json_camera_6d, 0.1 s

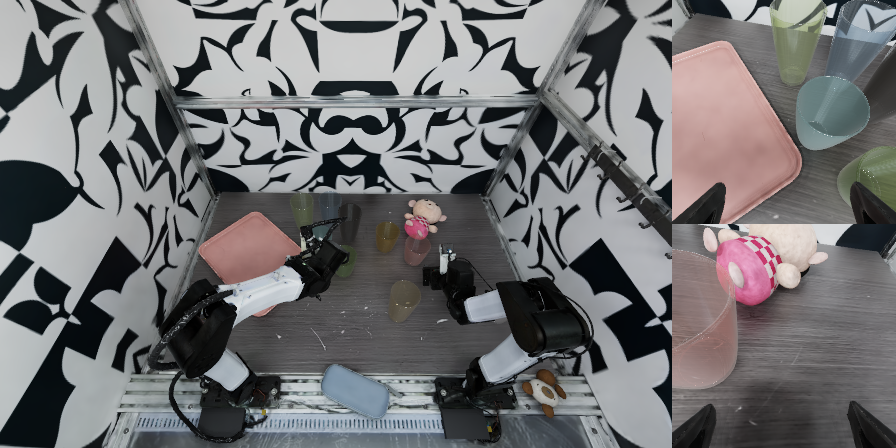R 348 141 978, 7 -34 94, 99 -11 -11, 90. L -79 100 894, -19 -20 96, 97 -19 16, 90. Camera 896, 0 -63 -78
{"right": {"position": [0.348, 0.141, 0.978], "rotation": [-0.142, -0.935, -0.325, 0.987, -0.111, -0.113], "gripper": 0.090}, "left": {"position": [-0.079, 0.100, 0.894], "rotation": [-0.155, -0.959, -0.236, 0.969, -0.195, 0.155], "gripper": 0.090}}

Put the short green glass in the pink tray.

{"right": {"position": [0.348, 0.140, 0.978], "rotation": [-0.142, -0.935, -0.325, 0.987, -0.111, -0.113], "gripper": 0.090}, "left": {"position": [-0.052, 0.101, 0.886], "rotation": [-0.159, -0.966, -0.204, 0.963, -0.198, 0.185], "gripper": 0.090}}
